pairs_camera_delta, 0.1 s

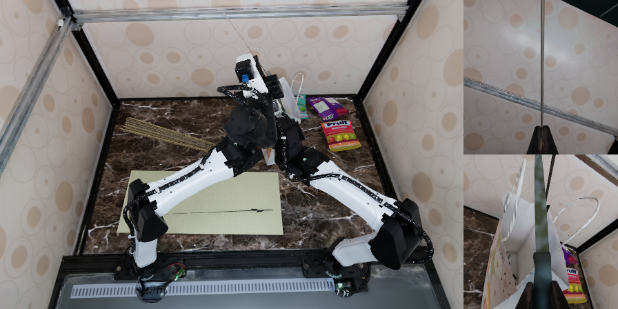R 165 -108 874, 13 -64 76, 88 -28 -39, 17. L 56 -213 645, -8 -97 24, 93 -16 -34, 0. Camera 985, 0 -53 -85

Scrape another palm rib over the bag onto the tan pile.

R: position x=+10 y=-8 z=-6 rotation rx=+1.4 ry=-0.2 rz=+0.8 grip=-17 | L: position x=-13 y=-1 z=-13 rotation rx=+1.7 ry=+2.5 rz=-0.5 grip=-1
